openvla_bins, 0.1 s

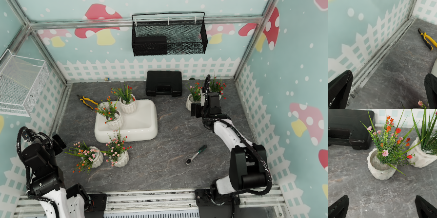R 195 -16 982, -10 -27 96, 99 -8 8, 91. L -501 134 779, -55 -42 72, 81 -49 34, 91. Camera 957, 1 -56 -83

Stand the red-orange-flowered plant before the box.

128 128 128 128 128 128 255 128 128 128 128 128 128 254
